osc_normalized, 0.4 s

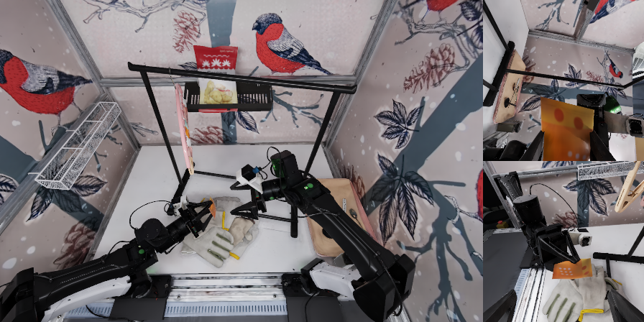R 182 -37 329, -8 95 -30, 99 4 -12, 90. L 186 47 263, 61 -79 4, 11 13 99, 41. Camera -128 -58 873, 65 0 -76, -1 -100 -1

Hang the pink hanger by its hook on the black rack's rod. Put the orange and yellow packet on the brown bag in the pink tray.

[-0.001, -0.002, 0.003, 0.002, 0.004, 0.002, -0.99, -0.062, -0.040, 0.059, -0.086, -0.005, -0.045, 0.16]
